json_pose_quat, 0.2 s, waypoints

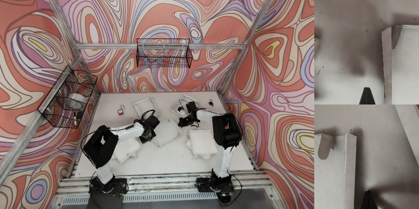R 397 -146 14, 17 46 -87, 40 -84 -36, 0. L 281 88 34, 24 -3 -97, 46 -88 14, 0. Camera -118 37 871, 64 -1 -77, -1 -100 1
{"right": {"position": [0.397, -0.146, 0.014], "rotation": [0.216, -0.950, -0.183, -0.129], "gripper": 0.000}, "left": {"position": [0.281, 0.088, 0.034], "rotation": [0.046, 0.962, 0.243, 0.113], "gripper": 0.000}}

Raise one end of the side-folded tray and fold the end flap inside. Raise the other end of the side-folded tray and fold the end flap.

{"right": {"position": [0.397, -0.147, 0.016], "rotation": [0.217, -0.950, -0.182, -0.127]}}
